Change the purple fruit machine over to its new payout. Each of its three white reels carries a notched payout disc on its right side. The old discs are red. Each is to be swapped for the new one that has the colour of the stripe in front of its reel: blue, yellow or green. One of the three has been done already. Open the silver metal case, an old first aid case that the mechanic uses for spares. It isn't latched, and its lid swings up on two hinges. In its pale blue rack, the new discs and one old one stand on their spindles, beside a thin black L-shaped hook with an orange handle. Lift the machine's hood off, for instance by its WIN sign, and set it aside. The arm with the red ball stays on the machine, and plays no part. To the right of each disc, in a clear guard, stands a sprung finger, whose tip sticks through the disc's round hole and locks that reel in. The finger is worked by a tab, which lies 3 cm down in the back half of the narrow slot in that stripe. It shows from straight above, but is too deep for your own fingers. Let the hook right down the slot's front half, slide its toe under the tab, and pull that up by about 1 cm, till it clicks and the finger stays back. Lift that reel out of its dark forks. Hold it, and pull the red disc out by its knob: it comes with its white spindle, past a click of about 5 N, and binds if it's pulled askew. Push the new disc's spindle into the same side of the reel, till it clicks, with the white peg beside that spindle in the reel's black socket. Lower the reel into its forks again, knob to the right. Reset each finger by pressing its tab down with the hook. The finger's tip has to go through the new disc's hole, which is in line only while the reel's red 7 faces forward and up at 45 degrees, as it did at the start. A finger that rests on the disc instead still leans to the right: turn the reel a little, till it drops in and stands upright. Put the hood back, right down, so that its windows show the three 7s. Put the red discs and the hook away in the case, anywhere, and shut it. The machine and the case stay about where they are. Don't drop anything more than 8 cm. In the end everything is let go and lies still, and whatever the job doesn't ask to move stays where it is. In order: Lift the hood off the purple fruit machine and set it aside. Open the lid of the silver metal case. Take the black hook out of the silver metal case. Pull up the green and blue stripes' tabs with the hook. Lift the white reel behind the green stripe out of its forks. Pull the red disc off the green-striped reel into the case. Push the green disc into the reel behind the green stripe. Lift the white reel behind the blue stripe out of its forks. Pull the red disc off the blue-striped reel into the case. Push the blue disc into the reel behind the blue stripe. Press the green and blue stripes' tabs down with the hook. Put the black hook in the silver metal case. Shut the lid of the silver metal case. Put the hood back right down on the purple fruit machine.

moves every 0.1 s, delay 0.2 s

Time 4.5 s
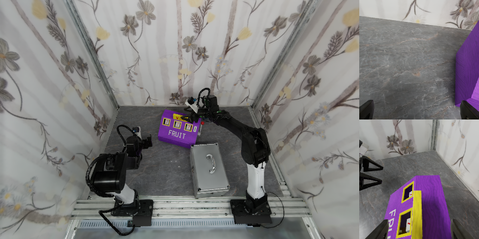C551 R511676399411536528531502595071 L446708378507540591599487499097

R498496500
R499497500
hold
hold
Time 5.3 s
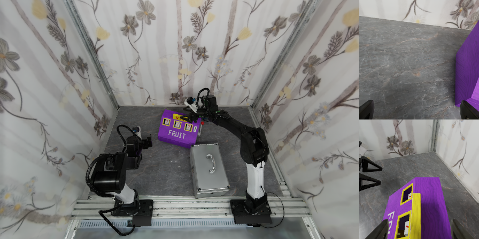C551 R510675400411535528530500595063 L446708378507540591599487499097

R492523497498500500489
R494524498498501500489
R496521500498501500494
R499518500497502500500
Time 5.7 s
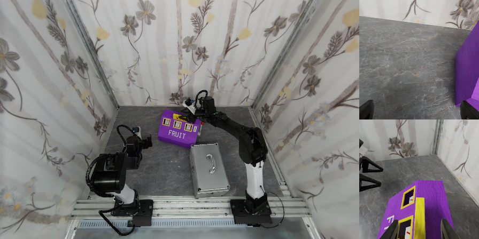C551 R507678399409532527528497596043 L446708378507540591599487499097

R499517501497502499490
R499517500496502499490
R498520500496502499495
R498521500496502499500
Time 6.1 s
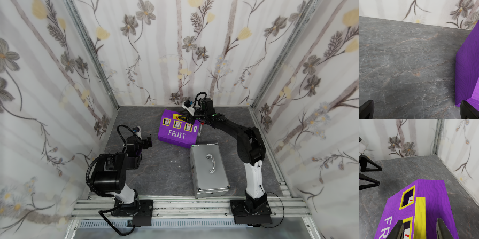C551 R506680399409531528528496596036 L446708378507540591599487499097

R499519500496503499500
R501516500495503499500
R502514500495503498500
R503513500496503498500
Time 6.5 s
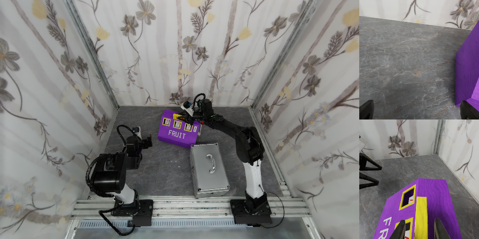C551 R504682399409531527527496596034 L446708378507540591599487499097

R503513500496503498500
R503513500496503498500
R502512500496502499500
R501508500497502499500
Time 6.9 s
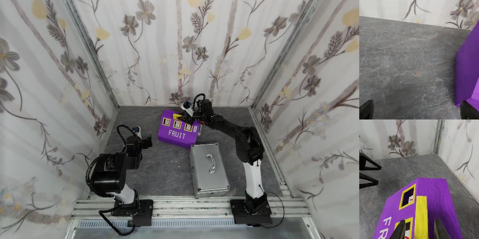C551 R505683400409532528528497596034 L446708378507540591599487499097

R501505500
hold
hold
R500498499
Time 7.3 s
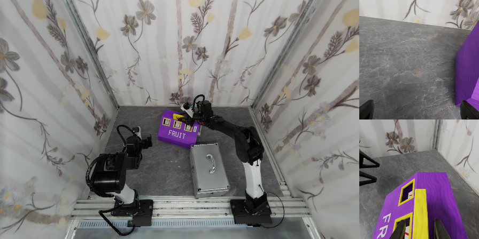C551 R505686400410534528530499595034 L446708378507540591599487499097

R500497500
R500498500
R500497500
R500498500
R499498500
R500498500
R500498500
R500498500
R500498499
R500498500
hold
R500498500
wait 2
R500498500500500500491
R500498500500500500491
R500498499500500500482
R500498500500500500483
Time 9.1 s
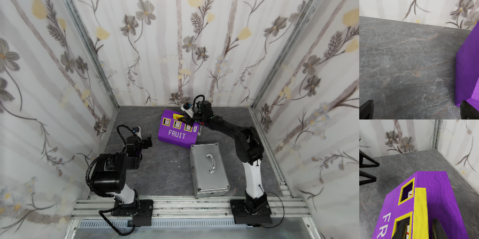C551 R505686400410534528530500595028 L446708378507540591599487499097

R500498500500500500486
R500499499500499500488
R500499499500499500493
R500499499500499500493
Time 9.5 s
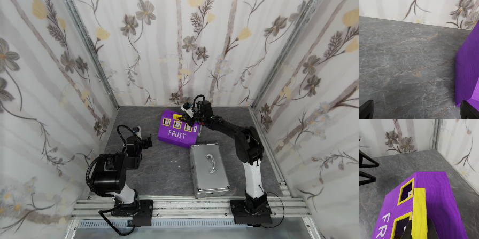C551 R505686400410534529530500595015 L446708378507540591599487499097

R499494499500499500493
R500489499
R500484499
R500479499
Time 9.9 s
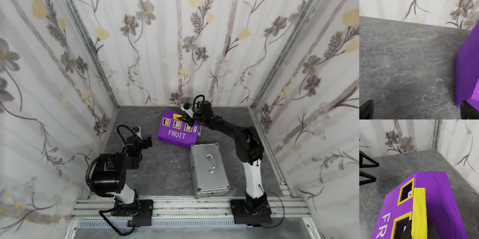C551 R505686400410534529530500595015 L446708378507540591599487499097

R500470499
R499460500
R499448500502499503490
R499440499503499504490
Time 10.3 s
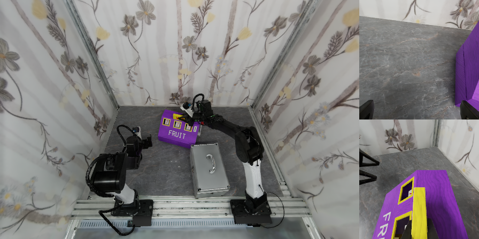C551 R505685400411537528530501595015 L446708378507541591599487499097

R500437498504499504490
R501434497504499504490
R503428496505499504490
R504424495505499504490
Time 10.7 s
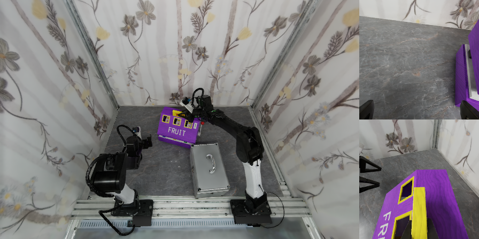C551 R505676400412539527531503595015 L446708378507541591599487499097

R518432492503500504490
R532442489502501503490
R538455486499501502490
R545460487499502502490
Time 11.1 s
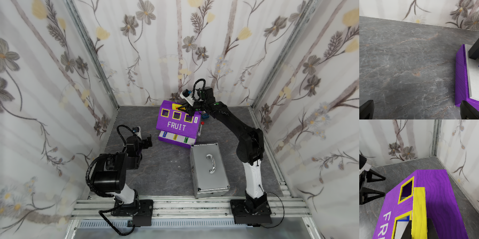C551 R505663400411538527530503595015 L446708378507541591599487499097

R546464486500502502490
R545467483500501501490
R532471484
R532472484501498502490
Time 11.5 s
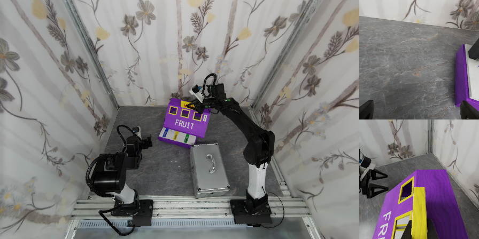C551 R521656398414541530536509593015 L446708378507541591599487499097

R534474483501498502490
R541474482500499502490
R534474484
R534475483502499502490
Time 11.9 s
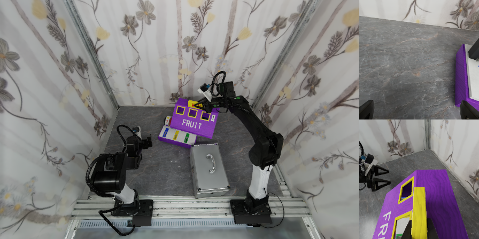C551 R530653396415543530538511592015 L446708378507541591599487499097

R534478482502499502490
R539482481501499502490
R530483483
R533484484502499502490
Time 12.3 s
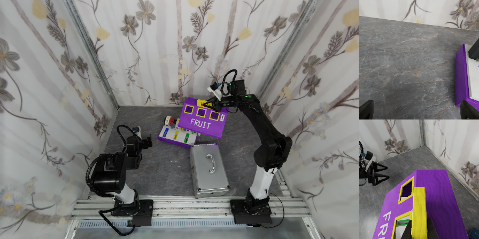C551 R543651394417545532542514590015 L446708378507541591599487499097

R534487484502499502490
R539489482501500502490
R530488484502499503490
R530491485503499503490
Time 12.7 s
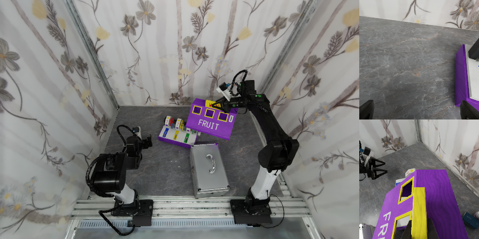C551 R556651392419547535546515588015 L446708378507541591599487499097

R529494485504499503490
R534498485504500503490
R526494487504499503490
R526497489506500503490
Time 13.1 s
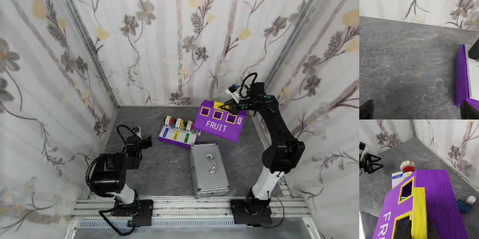C551 R566653391420548537549516586015 L446708378507541591599487499097

R524501490507499504490
R529508491507500504490
R522500494509499504490
R522501498511500503490
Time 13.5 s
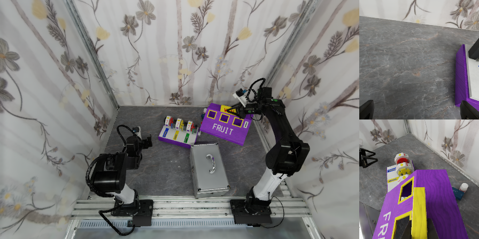C551 R576659389422549540553517583015 L446708378507541591599487499097

R519504499513500503490
R521509500513501504490
R516502500512500504490
R517503504514501503490
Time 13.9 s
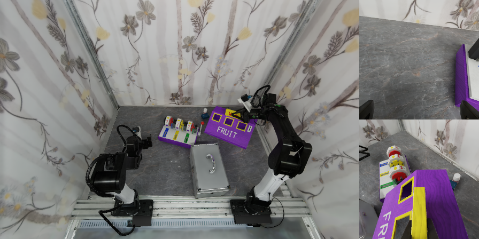C551 R586669389424548544557516581015 L446708378507541591599487499097

R515505505516500503490
R517515505515501503490
R513506505513500503490
R514506507515500503490
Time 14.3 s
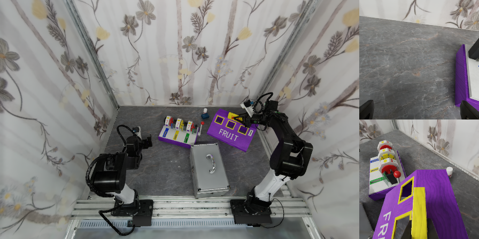C551 R592678390426545550561512579015 L446708378507541591599487499097

R513510509515500503490
R511514507512500504490
R509516506510500504490
R507513507509499504490
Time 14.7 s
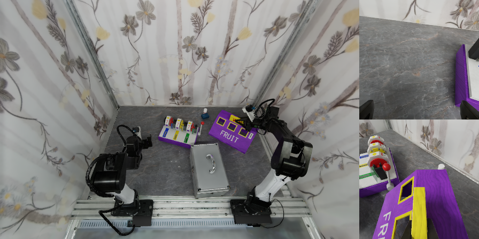C551 R596685391428541556563505577015 L446708378507541591599487499097

R504507505508499504490
R503507503506498504490
R501506502505498504490
R500507501504498504490
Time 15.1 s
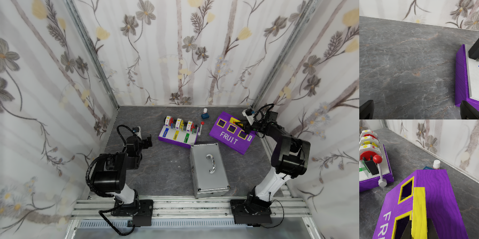C551 R598690392429539558564502577015 L446708378507541591599487499097

R500507499503498504490
R500506499503498504490
R500505499503498504490
R500504499503498504490
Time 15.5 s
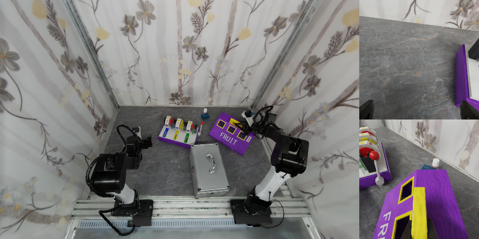C551 R598694393429538559564501577015 L446708378507541591599487499097

R499505499502498504490
R499505499502498504490
R500504499502498504490
R499502498502498504490
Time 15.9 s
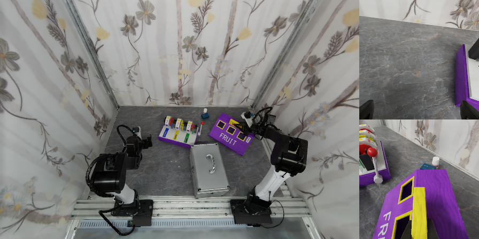C551 R598696393429538560564500576015 L446708378507541591599487499097

R499500498502497504490
R499500498502498504490
R499500498501498504490
R500499498501498503490
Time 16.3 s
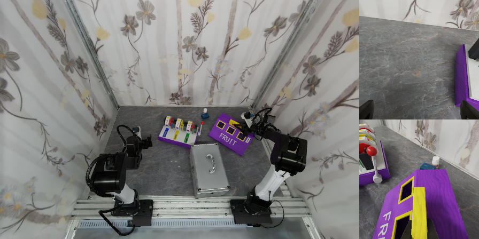C551 R598697393429538560564500577015 L446708378507541591599487499097

R500499498501498503490
R500499498
R499498499
hold
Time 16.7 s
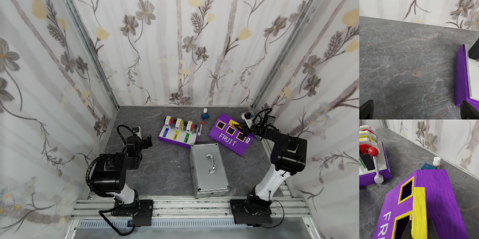C551 R598697393427535559563501577015 L446708378507541591599487499097

hold
hold
R500503500
R500506500
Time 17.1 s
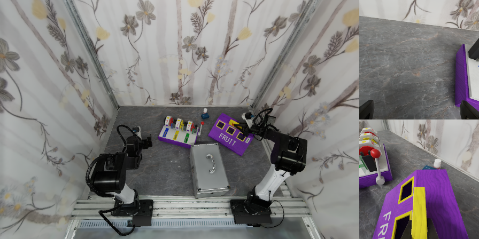C551 R598696393427534559563501578015 L446708378507541591599487499097

R500505500
R500505500
R500505500
R500505500
R500505500
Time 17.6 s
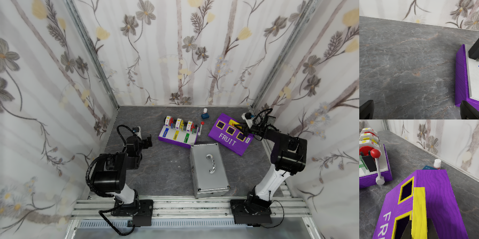C551 R598696393427534559563501578015 L446708378507541591599487499097

R500505500
R500505500
R501505500
R501505500
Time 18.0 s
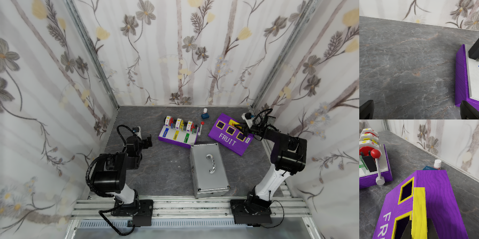C551 R598697393426533559562501578015 L446708378507541591599487499097

R501504499
R501504500
R501504500
R501504500
R501504499
R501504499
R501504499
R501504500
R501503499
R501503499
R501503499
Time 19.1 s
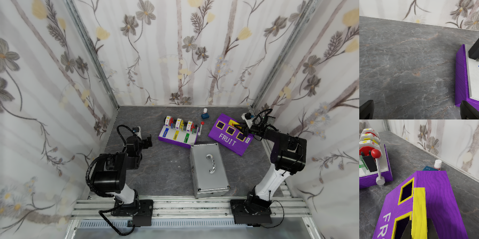C551 R598697393426533558562501578015 L446708378507541591599487499097

R501503499499501499530
R501503499499501500530
R501500500499500500521
R501494502
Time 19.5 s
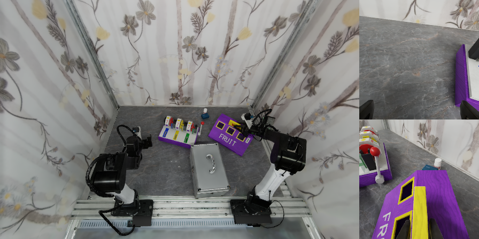C551 R598699392427535558563501578044 L446708378507541591599487499097

R501492502
R501491503
R504480500502500501505
R507471497502500501505
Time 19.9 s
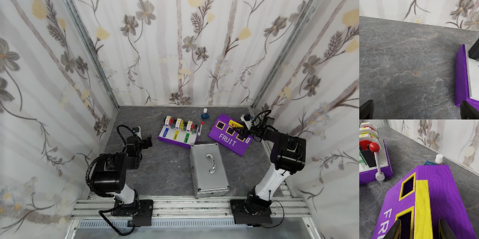C551 R598700392427536558563502578044 L446708378507541591599487499097

R507461491501500501508
R505451485501500501505
R493451475499502501500
R483457467496504501500
